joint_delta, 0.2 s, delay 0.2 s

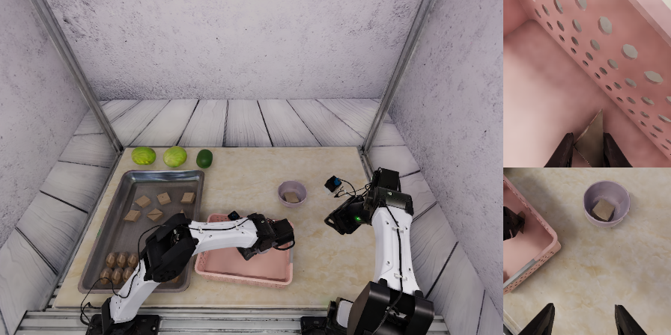R joints -19 70 64 -65 -29 -54, 266 -312 190, 43 37 -82, 64 -77 -1, 55. L joints -64 131 101 -61 -30 -107, 267 -47 22, 46 23 -86, 63 -76 13, 24. Camera -166 -79 887, 67 2 -74, 1 -100 -2

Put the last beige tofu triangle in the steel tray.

R500500500500500500501 L494401426557482493498
